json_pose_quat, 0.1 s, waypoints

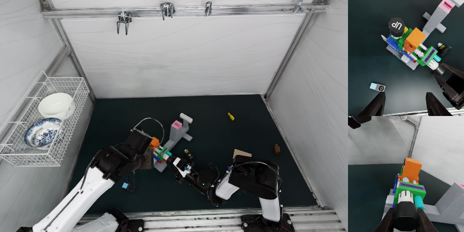R 241 84 122, 66 75 2, 73 -64 24, 30. L 210 192 223, 53 -11 -84, -5 -99 10, 59. Camera -129 82 875, 64 -2 -77, -4 -100 -1
{"right": {"position": [0.241, 0.084, 0.122], "rotation": [0.215, -0.599, -0.363, -0.680], "gripper": 0.030}, "left": {"position": [0.210, 0.192, 0.223], "rotation": [0.056, 0.960, -0.009, 0.274], "gripper": 0.059}}

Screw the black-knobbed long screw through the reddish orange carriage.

{"right": {"position": [0.243, 0.084, 0.123], "rotation": [0.468, -0.690, -0.102, -0.542], "gripper": 0.017}, "left": {"position": [0.210, 0.193, 0.223], "rotation": [0.060, 0.960, -0.009, 0.272], "gripper": 0.060}}
